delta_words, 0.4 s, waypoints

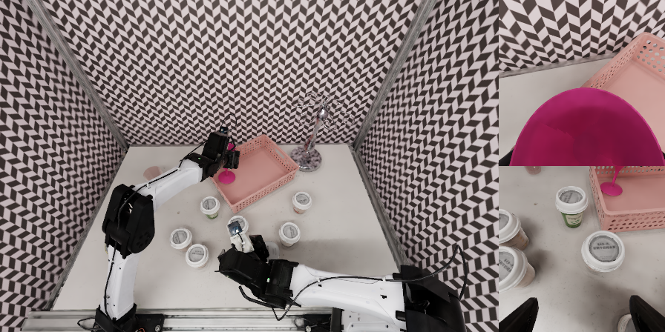R -42 668 240, -35 63 69, 89 -1 46, 87. L -103 652 600, 11 61 78, 98 4 -17, 79. Camera 793, -1 77 64, 100 1 0

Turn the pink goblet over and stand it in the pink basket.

R left 67 near 14 tipnear 4 ccw 1 tipright 1 open 1 L right 3 down 3 away 1 tipaway 2 tipright 1 close 3
